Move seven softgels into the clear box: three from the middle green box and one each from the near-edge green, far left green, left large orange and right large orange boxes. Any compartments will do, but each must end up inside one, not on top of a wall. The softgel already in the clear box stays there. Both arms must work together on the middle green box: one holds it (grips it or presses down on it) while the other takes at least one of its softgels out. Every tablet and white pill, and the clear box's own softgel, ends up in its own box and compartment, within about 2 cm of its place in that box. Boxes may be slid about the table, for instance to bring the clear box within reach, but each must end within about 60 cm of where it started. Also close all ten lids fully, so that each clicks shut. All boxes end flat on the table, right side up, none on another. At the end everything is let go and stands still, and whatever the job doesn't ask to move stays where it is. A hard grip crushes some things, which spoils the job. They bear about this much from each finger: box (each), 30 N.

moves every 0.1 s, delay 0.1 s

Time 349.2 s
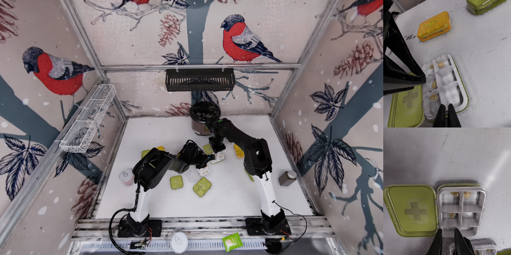C550 R534711375499600494534495406013 L526716364582551526508535407003

R501504497 L494513494496500504500
R501502497 L494513495496500504500
R501502497 L494513495496500504500
R500502497 L494513494496500504500
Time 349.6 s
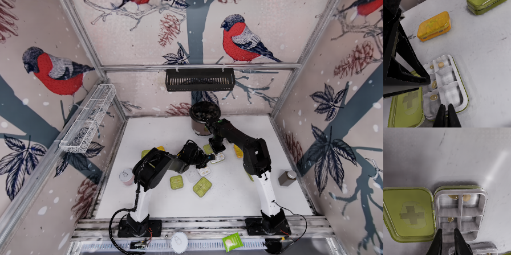C550 R534712374499600494534494406013 L526716364582551526508535407003

L494513494496500504500
L494513495496499504500
L494513495496499504500
L494513495496500504500
R499498501 L495513494496500504500
R500498501 L494513494496500504500
R500498501 L494513495496500504500
R500498501 L494513495496500504500
R499498501 L494513495496500504500
R499500501 L494513494496500504500
R500502501499500500500 L494513494496500504500
R500506502 L494513495496500504500
R500509502498500499500 L494513495496500504500
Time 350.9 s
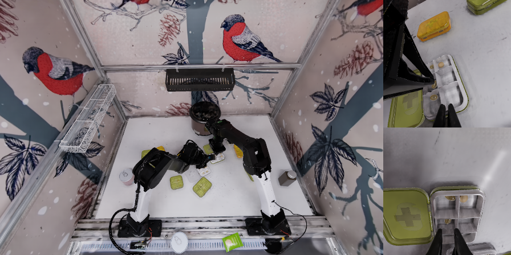C550 R534712374499600492534493406013 L526716364582551526508535407003

R500511502 L495513494496500504500
R500512502 L494513495496500504500
R500509503 L494513494496500504500
R500506503 L494513495496499504500
R500505503 L494513495496499504500
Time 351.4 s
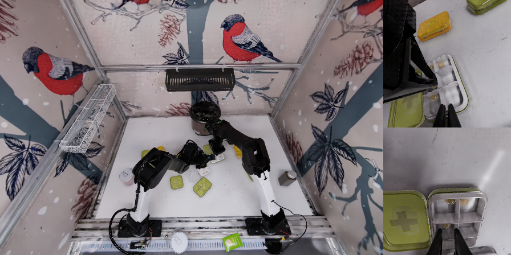C550 R534714373500600491534491406013 L526716364582551526508535407003

R500505503 L494513494496500504500
R500505503 L494513495496500504500
R500505503 L494513495496500504500
R500505503 L494513494496500504500
R499502504 L494513494496500504500
R499499503 L494513495496500504500
R499498503 L494513494496500504500
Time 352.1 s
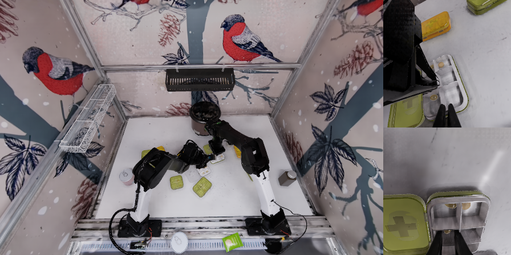C550 R534716374500600490534491406013 L526716364582551526508535407003

L494513494496500504500
L494513495496499504500
L494513495496500504500
L494513494496500504500
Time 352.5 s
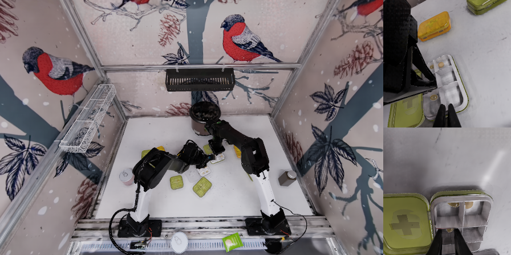C550 R534715374500600491534492406013 L526716364582551526508535407003

L494513494496500504500
R501500499499500499500 L494513494496500504500
R501500498 L494513495496500504500
R502501496498500499500 L494513494496500504500
R504503493496500498500 L494513494496500504500
R504505493496500498500 L494513494496500504500
R503506493496500498500 L494513494496500504500
